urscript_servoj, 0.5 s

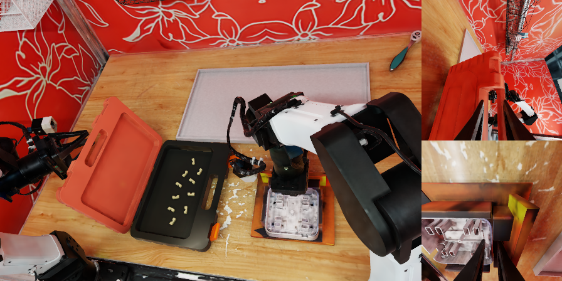R joints 37 101 63 -53 1 -54, 239 -132 38, -1 -2 -100, 100 -1 -1, 21. L joints 44 70 36 -44 82 -4, 250 310 195, 70 -70 -13, -1 -19 98, 32. Camera -92 -191 705, 53 32 -79, 19 -95 -26
servoj([0.6488, 1.7661, 1.0958, -0.9248, 0.0153, -0.9369]) # right
rq_move(196) # right
servoj([0.7670, 1.2174, 0.6271, -0.7711, 1.4322, -0.0619]) # left
rq_move(168) # left

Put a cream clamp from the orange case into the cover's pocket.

servoj([0.7795, 1.7676, 1.3126, -1.0366, -0.0868, -0.7860]) # right
rq_move(195) # right
rq_move(167) # left
